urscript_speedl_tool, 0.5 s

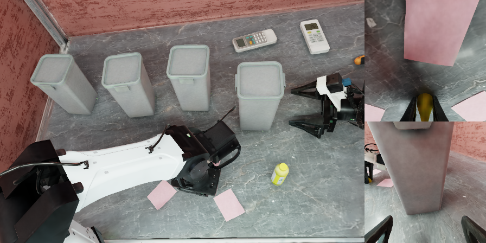R 188 638 362, -96 14 24, 25 5 97, 92. L -66 681 180, 0 100 0, 96 0 -27, 19. Camera 697, -14 87 47, 99 16 0

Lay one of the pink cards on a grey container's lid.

speedl(in_tool([0.000, 0.000, 0.000, 0.00, 0.00, 0.00]), a=5) # right
rq_move(0) # right
speedl(in_tool([0.002, 0.002, -0.017, -0.01, 0.00, 0.01]), a=5) # left
rq_move(167) # left
